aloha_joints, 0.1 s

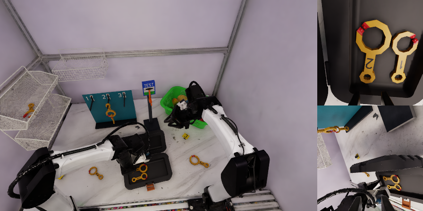R joints 8 84 83 -62 -40 40, 309 -140 253, 23 68 -70, -26 -65 -72, 24. L joints -54 95 65 -56 0 21, 179 60 63, 3 -6 -100, -97 -26 -1, 22. Camera -126 -65 822, 69 -5 -72, -8 -100 -1
[-0.937, 1.656, 1.128, -0.975, 0.005, 0.367, 0.24, 0.144, 1.459, 1.443, -1.082, -0.691, 0.694, 0.26]

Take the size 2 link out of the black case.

[-0.893, 1.622, 1.108, -0.902, 0.089, 0.541, 0.24, 0.144, 1.459, 1.443, -1.082, -0.691, 0.694, 0.26]
